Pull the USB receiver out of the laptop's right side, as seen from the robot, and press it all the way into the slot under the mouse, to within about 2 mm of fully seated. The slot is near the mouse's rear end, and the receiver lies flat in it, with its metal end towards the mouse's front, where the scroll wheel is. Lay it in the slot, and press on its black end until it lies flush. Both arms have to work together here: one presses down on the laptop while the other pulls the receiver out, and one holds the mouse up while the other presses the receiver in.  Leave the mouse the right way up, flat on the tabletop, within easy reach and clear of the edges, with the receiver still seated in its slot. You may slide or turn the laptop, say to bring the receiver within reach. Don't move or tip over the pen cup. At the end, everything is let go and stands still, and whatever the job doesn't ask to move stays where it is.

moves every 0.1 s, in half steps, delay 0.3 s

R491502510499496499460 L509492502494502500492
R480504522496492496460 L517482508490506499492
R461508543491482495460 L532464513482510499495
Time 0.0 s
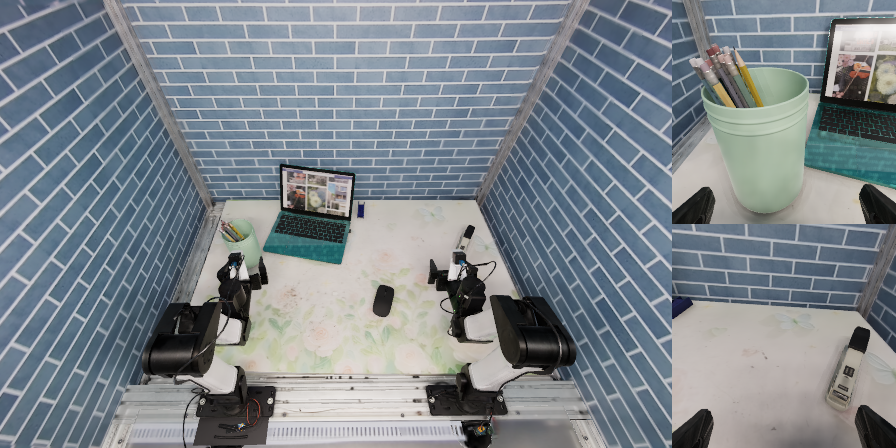C549 R590697382503517598600490499093 L427693379486512598599502514092

R443508559488474492475 L543450521476514500500
R443512553487474491484 L542468517470514500500
R436518552484472491500 L540494513459514500500
R430524550483470489500 L540516510450514501500
R427524552483468489500 L543510510450516501500
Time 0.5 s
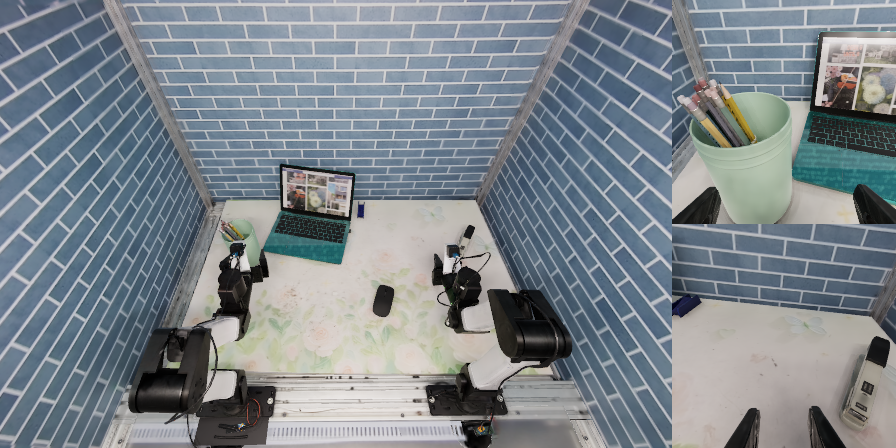C549 R586697389497520598599488506031 L431682381491514599600502509084

R424522553483466489500 L543498512453514500500
R423522551481464488500 L543496515455514502500
R421522550483466489500 L542502517456512500500
R418522547483464489500 L539518522453512500500
R415526544481464488500 L538530524452512502500
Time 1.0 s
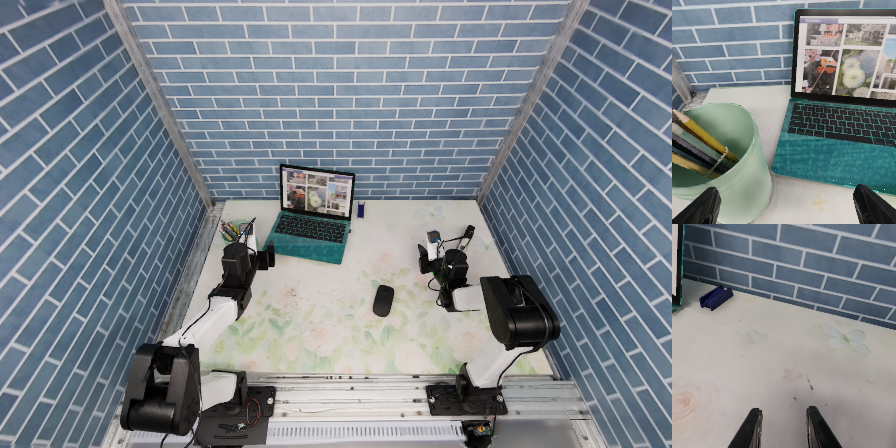C549 R574698400482528594596483524029 L438677386498535594600504500084

R420524543483464489500 L536528525453510503500
R418522542483464489500 L539530528456510503500
R418522542483462489500 L541532532456510503500
R421524539484462491500 L537536531458510502500
R418524539484460491500 L535548533456508503500
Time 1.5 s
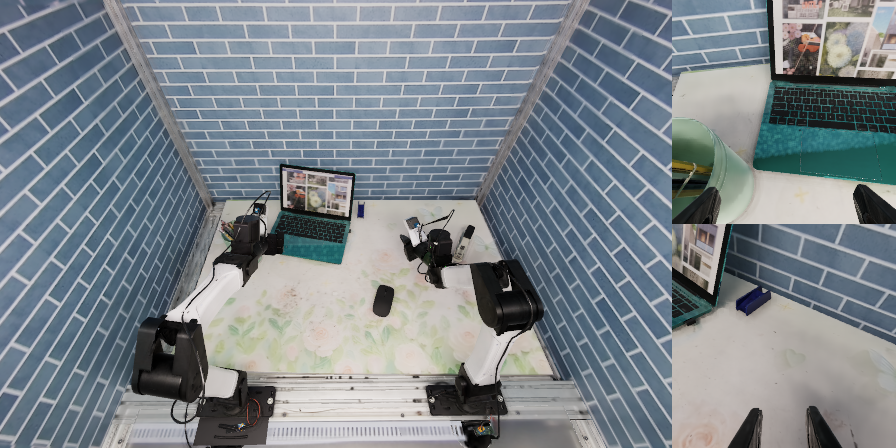C549 R559699412465536587588479544029 L446677394504556583600504493084

R417526537483460489500 L535556533456508503500
R422524531483462492500 L535556530459508503500
R422526529483460492500 L531568526456506503500
R426530524481460494500 L525574523456504503500
R432534524481462494500 L522572520459504503500
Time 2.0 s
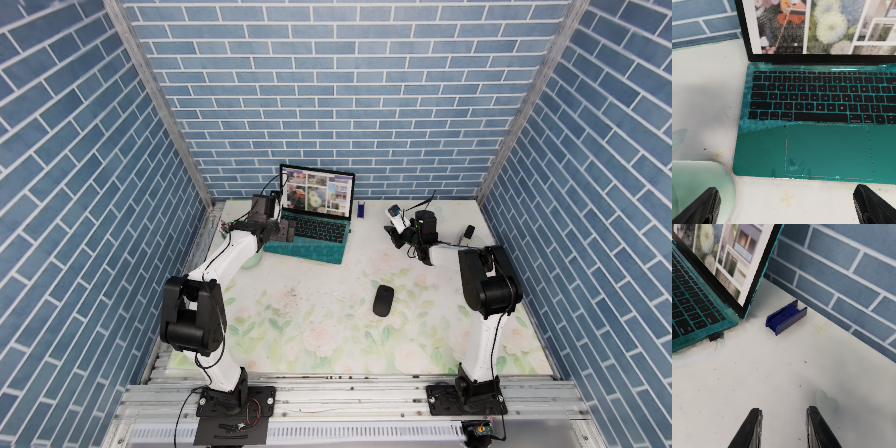C549 R546700424451543576575477562029 L452683405506573568599504486084

R430540517480458495500 L515582514456502503500
R427544514480454495500 L507588507453502503500
R439542504481460497500 L503570500460500502500
R440550491479458499500 L497558489466500501500
R444554481477458501500 L493542478472498498500
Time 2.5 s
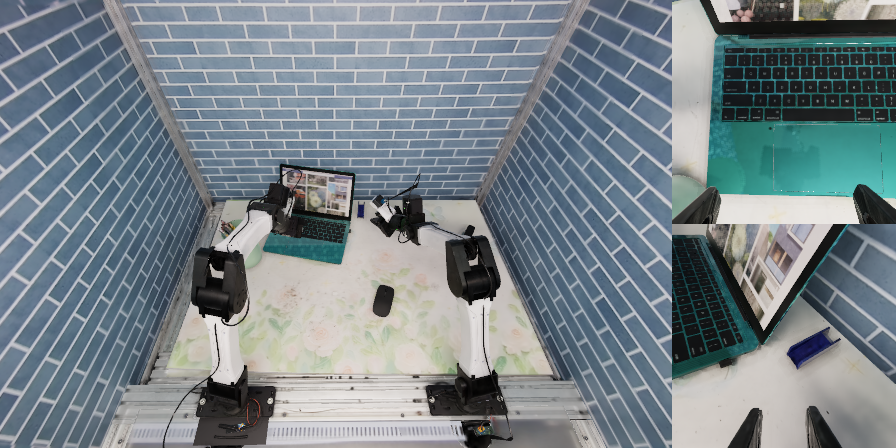C549 R534702434438549562560478577029 L457696414506587550598503483084

R447550484479460502500 L494528483479498499500
R454550474479464502500 L492520488484498499500
R458546466480468504500 L492516488487498499500
R463538466482470505500 L492514488490498499500
R466534469485474505500 L493510490490498499500
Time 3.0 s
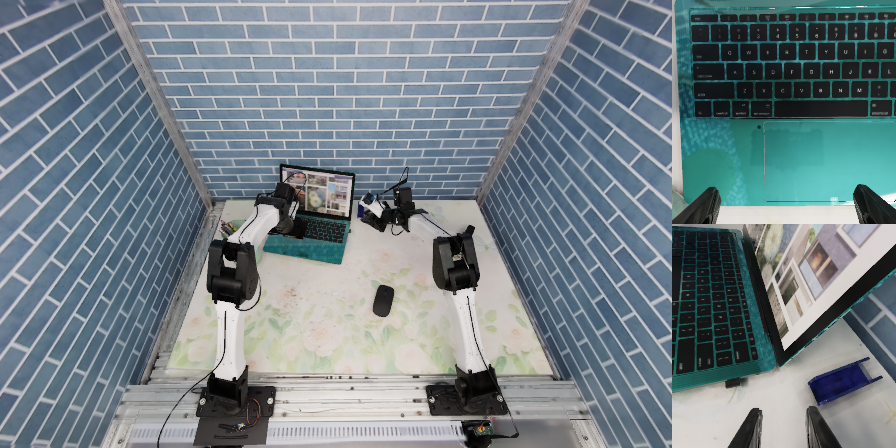C549 R525707438427553544542483589029 L458705415505593537598501482084

R469530472485476505500 L493510493493498499500
R475526471486482503500 L493510493493498499500
R476524473486482503500 L494510492493498499500
R478526471486482503500 L497508494
R475526474487482505500 L500504497
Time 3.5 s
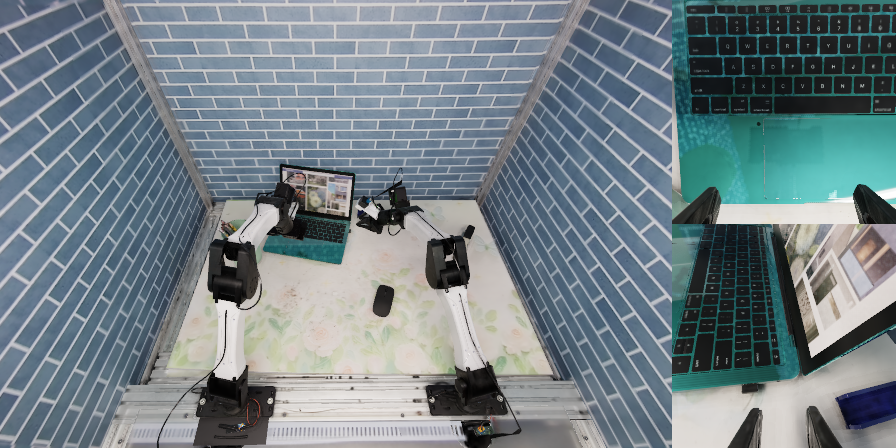C549 R521712437422554532531488594029 L457706414506594534598501482084

R479526473487486505500
R482524472487488505500
R486516476489490506500
R486514479490492505500 L501496501
R487514482490494505500
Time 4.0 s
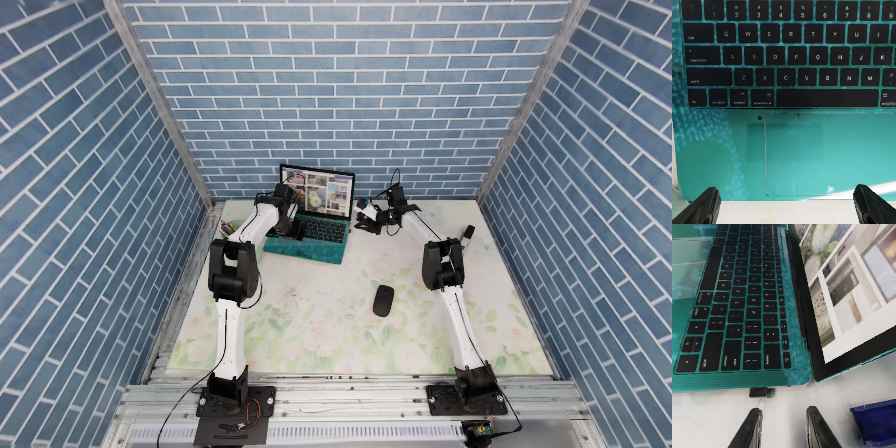C549 R519714436420555526525490596029 L456707413506595531598500483084

R488514484492494503500
R488512486493494505500
R491508489494496503500
R495502493
R499496499
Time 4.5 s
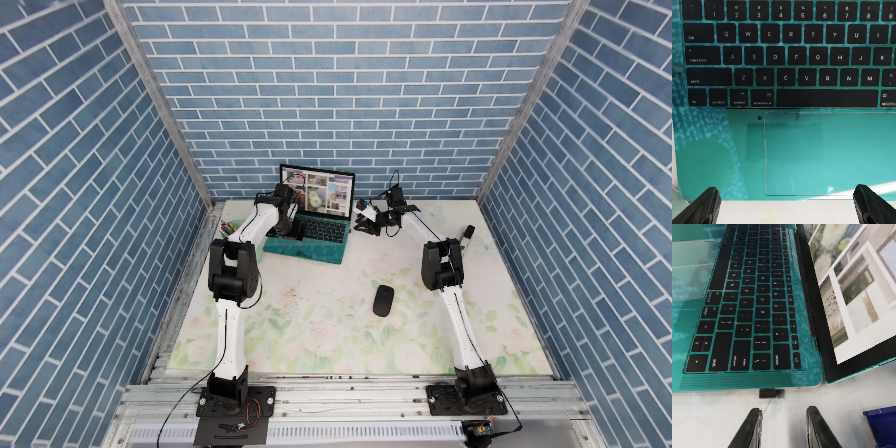C549 R518715434419554523523493597029 L457707413506595531599500483084

R501496501
R501496501
R500496503
R500496503
R501496501
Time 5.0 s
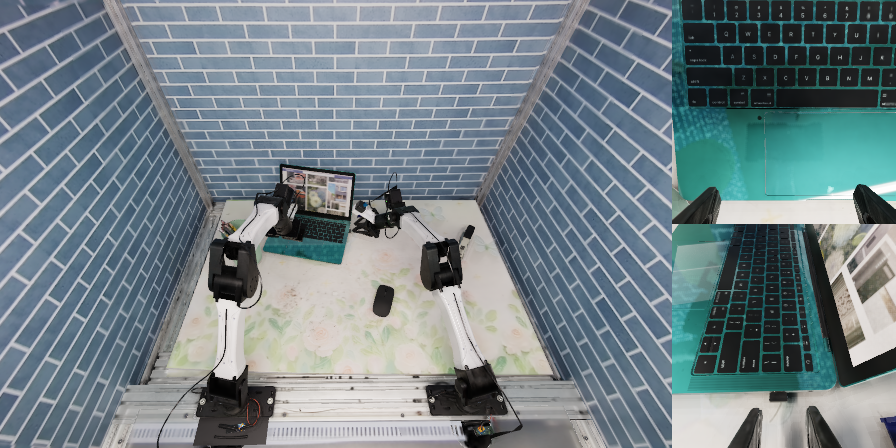C549 R517716433418554520521495598029 L457707413506595531599500483084

R501498501
R501498501
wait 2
R500502500 L501508501
R499508499503502500500 L501518501
R496520496 L501538501501502501500
R495522493504504498500 L501554499
R492500500508504500500 L500558494
R490494505510504498500 L500554497
R490498505506504497500 L500550500
R492504503504504496500 L500554497
R496506502501506496500 L500552494496504502500
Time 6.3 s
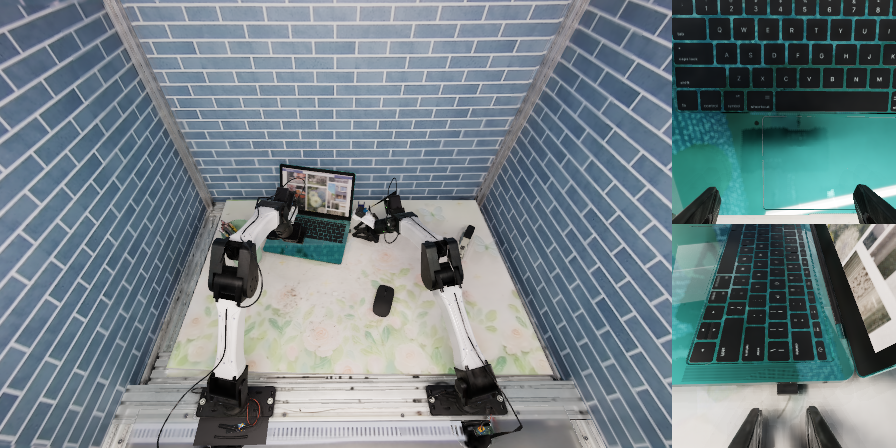C549 R517721431418553521521495598029 L457711414506594533599500483084

R499506501501506496500 L498550493493504502500
R499510501498506496500 L498548490493502502500
R497510500498504493500 L498548490494502503500
R500510500498504493500 L500544489494504503500
R500510500498504493500 L498542487494502503500
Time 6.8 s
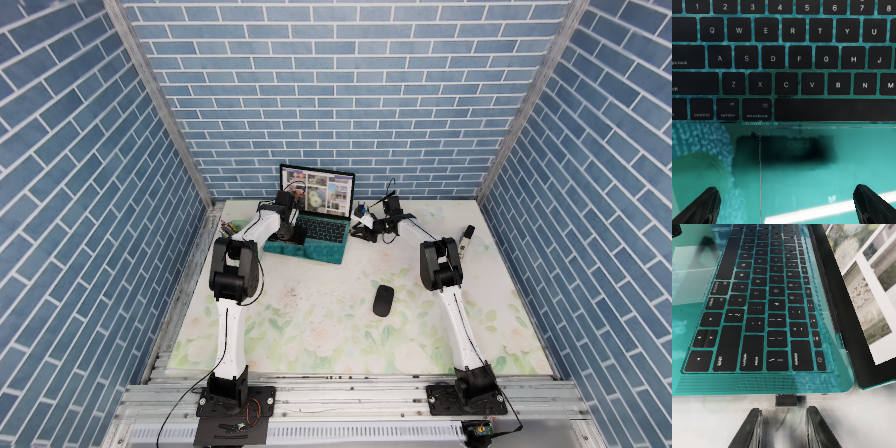C549 R515721432417551522521493597029 L457715415506594534599500483084

R500510500498504493500 L498542490493502502500
R500510500498504493500 L497540489493502502500
R500510500498504493500 L498536487493502502500
R500510500498504493500 L498532487494502503500
R499510499497504494500 L498530487494502503500
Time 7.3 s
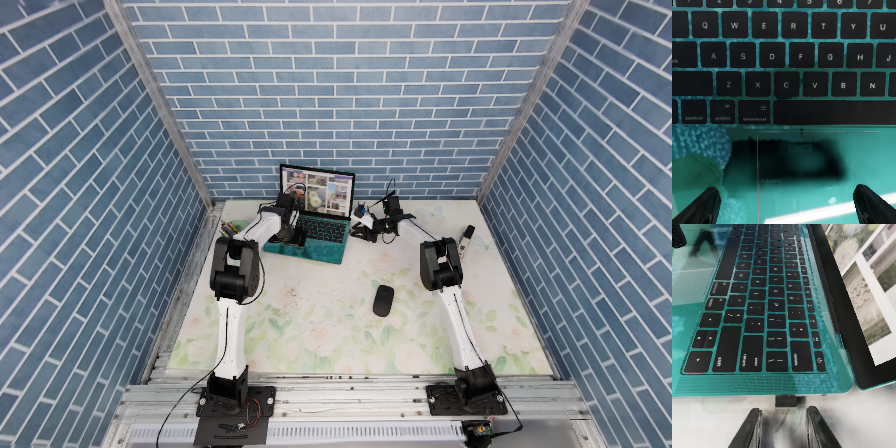C549 R515721432417551522521493597029 L457717415506594534599500483084

R500510497497504494500 L497530486493502502500
R503510497 L497530486493502502500
R503510497 L498526487493502502500
R504510496 L500520492
R504510496 L498518493
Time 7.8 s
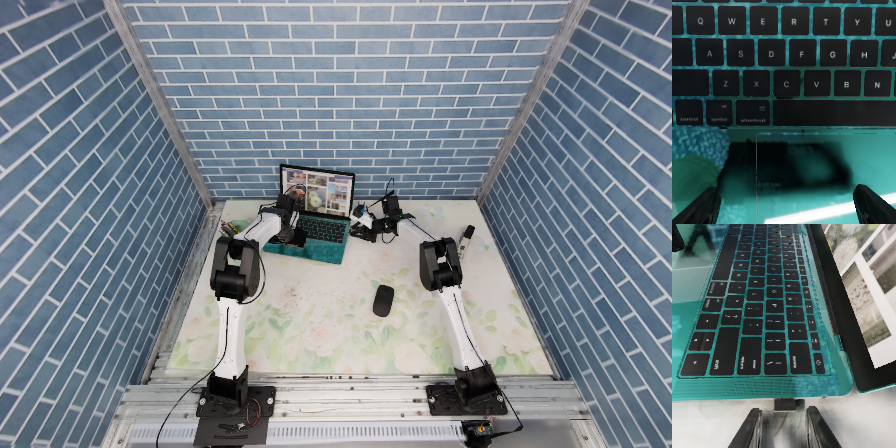C549 R515721432418552523522492597029 L457719415506594534599500483084

R504510496 L498516493
R504510496 L498516493
R503508494 L500516494
R503510494 L500516494
R503508497 L500516494
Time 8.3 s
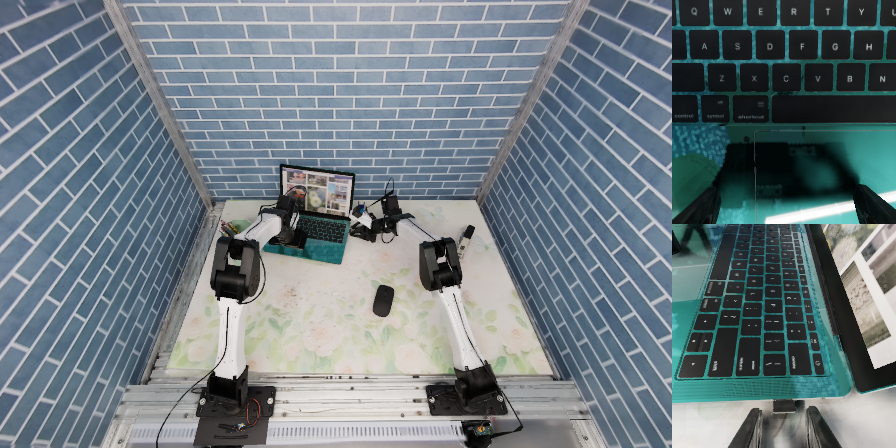C549 R515721432419553524523491597029 L457720414506594533598500482084

R503508497 L500516494
R503508497 L500514494
R503508497 L500516494
R503508497 L500516494
R503506497 L500516494
R503506497 L500516494
R503506497 L500514494
R503506497 L500514494
R503508497 L500516494
R500508497 L501516493
R496510499 L501514493
R493512499 L501514493
R487514499 L500514494
R487514499 L500516494
R484514499 L500514494
R484514499 L500514494
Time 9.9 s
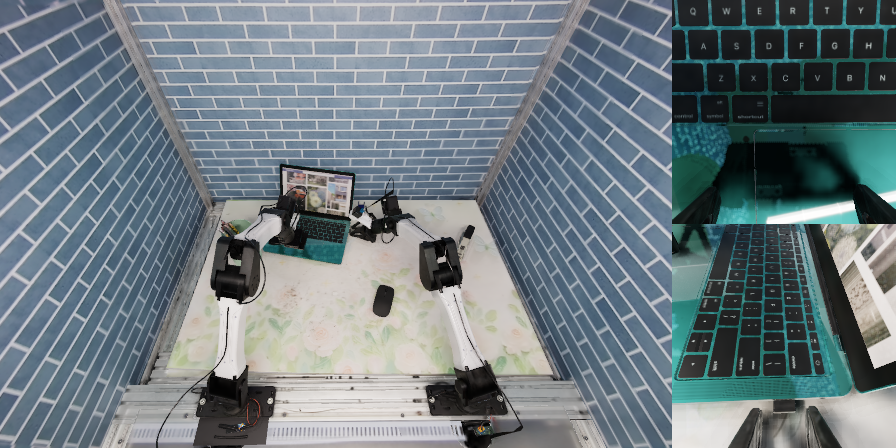C549 R515721432419553524523491597029 L457720414506594533598500482084

R484514499 L500514494
R486514501501498501495 L501516493
R484514499501498501495 L501514493
R486514501501498501492 L501514493
R487514502501498501492 L500516494
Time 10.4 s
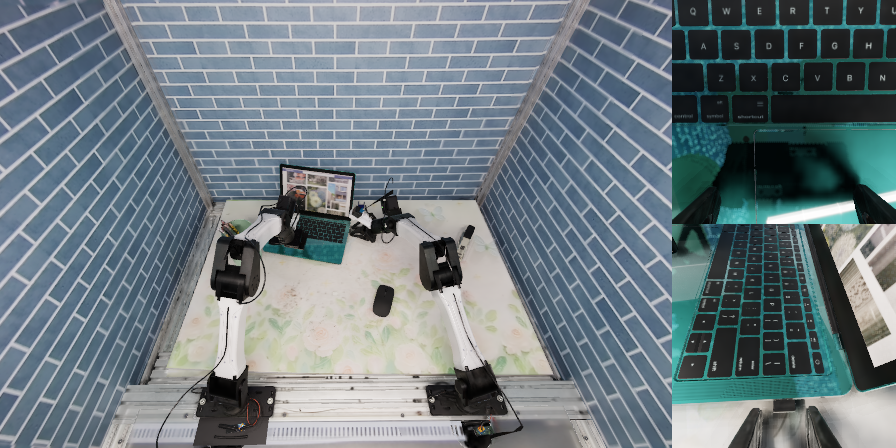C549 R515721432419554524524493597028 L457720414506594533598500482084

R490512502503498500492 L500516494
R493514499501498499492 L500514494
R494514497501500499493 L501514493
R494512495499498499494 L501516493
R494512495499498499495 L501514493
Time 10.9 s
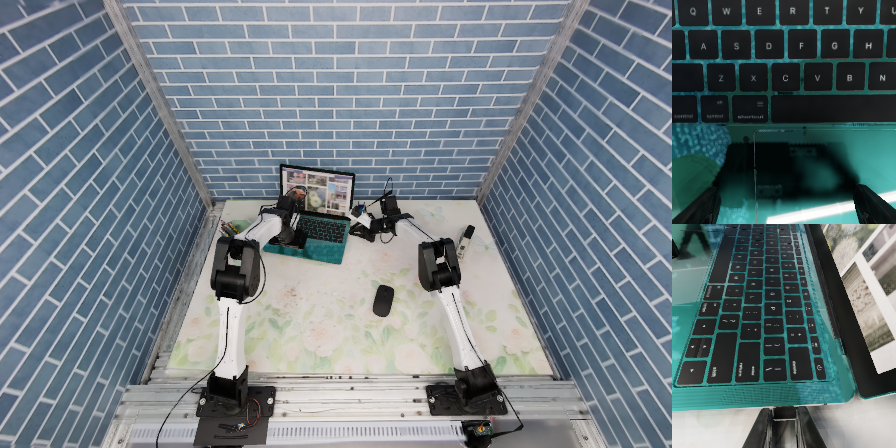C549 R513721433418553524523493597015 L457720414506594533598500482084

R494514495499498499495 L500514494
R494512495499498499506 L500514494
R494512495 L500516494
R494512495 L501516493
R494512495 L501514493
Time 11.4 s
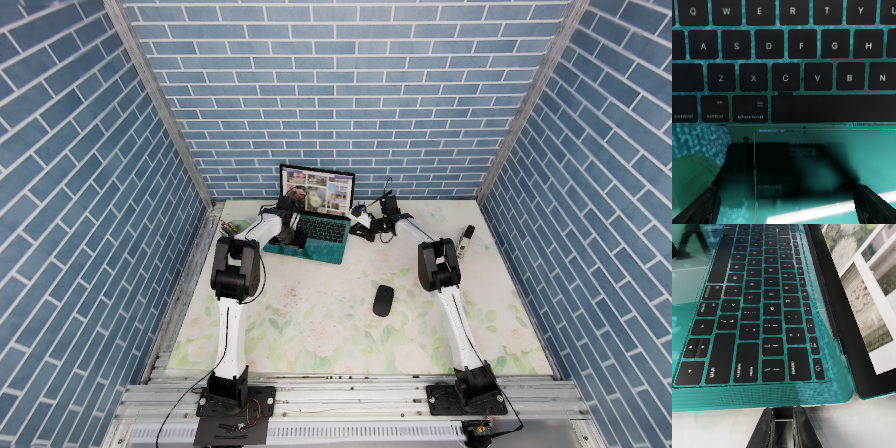C549 R513721433418553524524493597013 L457720414506594533598500482084

R496512496 L501514493
R494512495 L500514494
R494512495 L500514494
R494512495 L500514494
R494512495 L501516493
R494512495 L501516493
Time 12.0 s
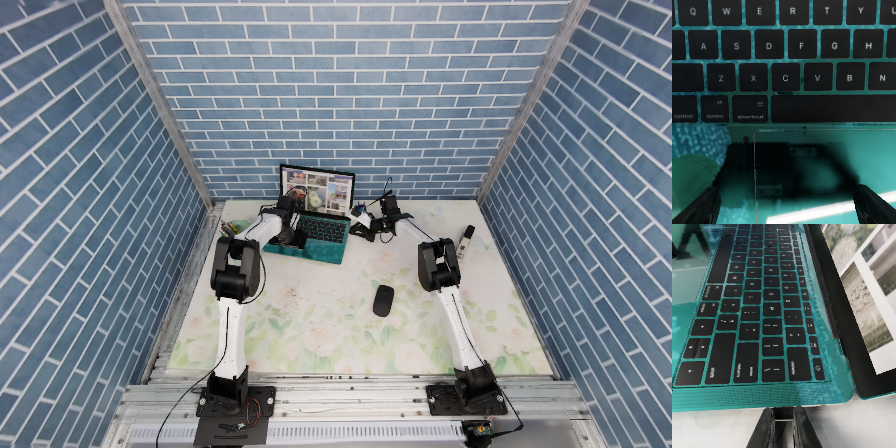C549 R513721433418553523523493597013 L457720414506594533598500482084

R494512495 L501514493
R494512495 L500516494
R494512495 L500514494
R503506500500500500500 L495516493
R511500502 L493520493496498502500
R527500509500504497500 L493522490493498502500
R543498512 L493524490493498502500
R557496517500506497500 L491526489493498502500
R564496519500506497500 L490526488493498502500
R570496518498508496500 L490528488492498503500
R577494522498510496500 L490530488492498503500
R583496522497510494500 L490530488490498502500
R589494525497512494500 L488532486490498502500
R593494526497512494500 L488532486490498502500
R596494526496514496500 L488532486490498502500
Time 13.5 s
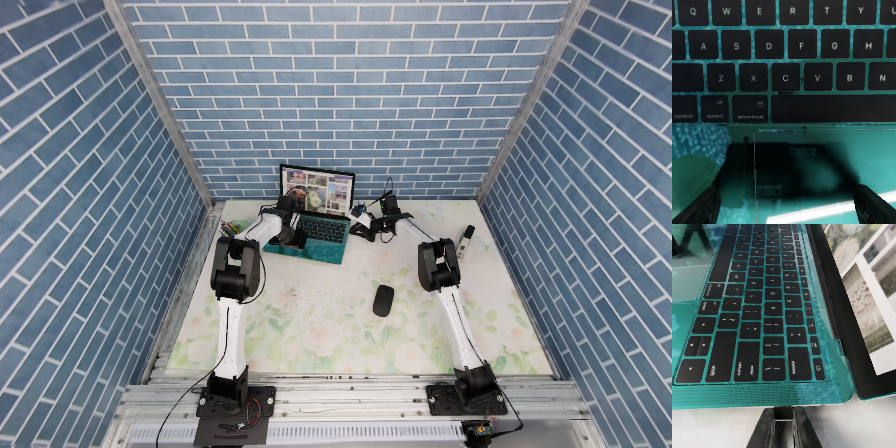C549 R514721433418553523522492597013 L457720414506594533598500482084

R600494527494516495500 L488532486490498502500
R606494530494516495500 L488532486490498502500
R605494531495518493500 L488532486490498502500
R592494533500516492500 L488532486490498502500
R569494528504514493500 L488532486490498502500
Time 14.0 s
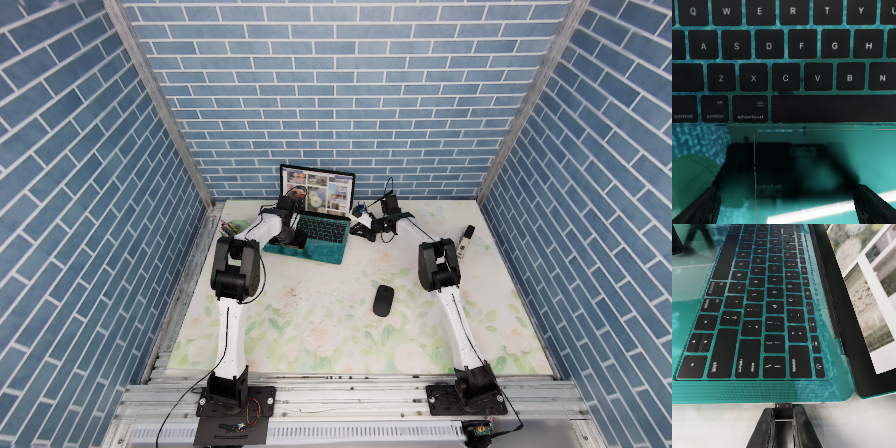C549 R515721432418553521521493598013 L457720414506594533598500482084

R550492522504512493500 L488532486490498502500
R545492519504510493500 L488532486490498502500
R545494519503510494500 L488532486490498502500
R542494520503510494500 L488532486490498502500
R539492517503510494500 L488532486490498502500
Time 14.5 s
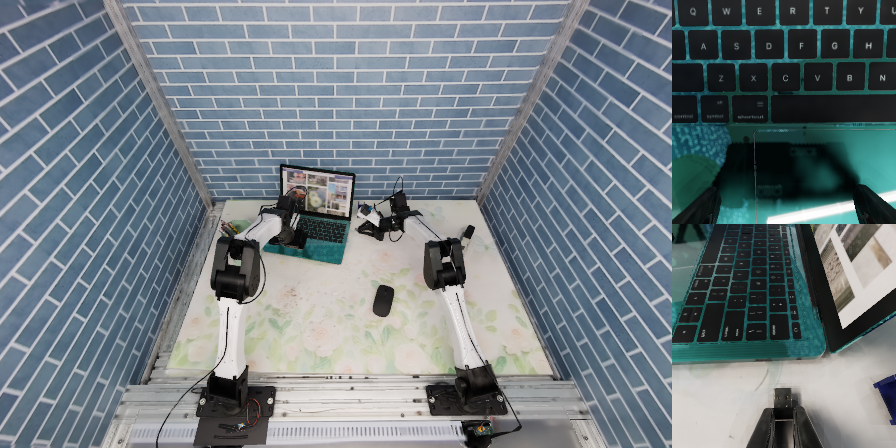C549 R522722434419554523524495597013 L457720414506594533598500482084

R530494514503508494500 L488532486490498502500
R516494506501504496500 L488532486490498502500
R499494501 L488532486490498502500
R491494498 L488532486490498502500
R491494498 L488532486490498502500
R491494498 L488532486490498502500
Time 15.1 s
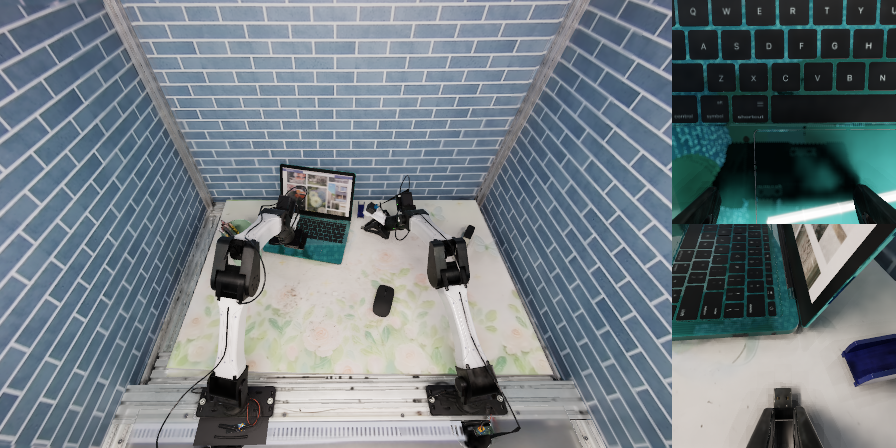C549 R529722437421556527528493596013 L457720414506594533598500482084

R491494498 L488532486490498502500
R490494496 L488532486490498502500
R490494496 L488532486490498502500
R490494496 L488532486490498502500
R490494496 L487532485490498502500
R490494496 L488532486490498502500
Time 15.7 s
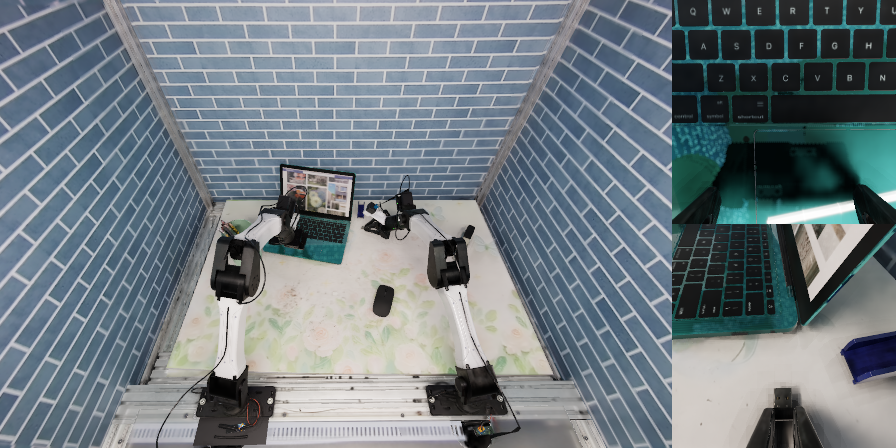C549 R529722437422556527529493596013 L457720414506594533598500482084

R491482498 L488520486492498503500
R491470498 L490508488492498503500
R494440497 L491478489490498502500
R491410498 L494448492490498502500
R495372493500504506500 L498416496493498502500
R494336492502508507500 L504384498
R489344498506504511500 L506394503
R483352506515500516500 L503424500
R487350502513506515500 L515450484502496504500
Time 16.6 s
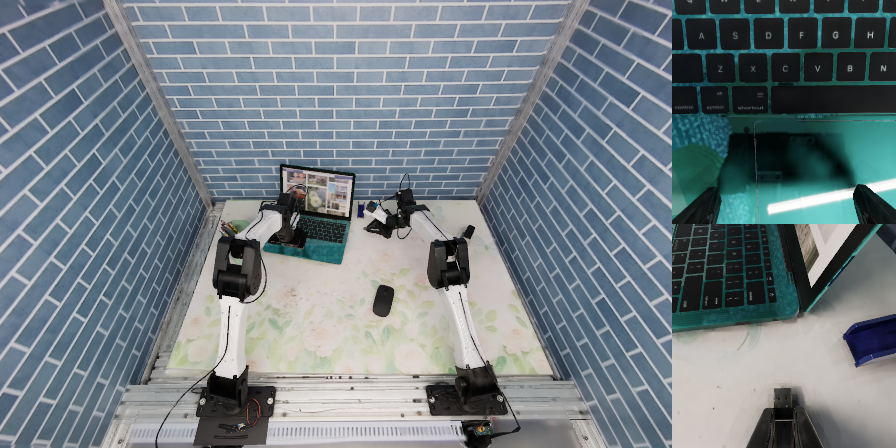C549 R531720435428564525532500595013 L457717413505596528598500482084

R492348488506512514500 L533446479505496507500
R490356491508510515500 L532444489509498505500
R491342492511512515500 L539434487512496505500
R486366498512506516500 L520432494513494504500
R492368485506510514500 L531430485517492505500
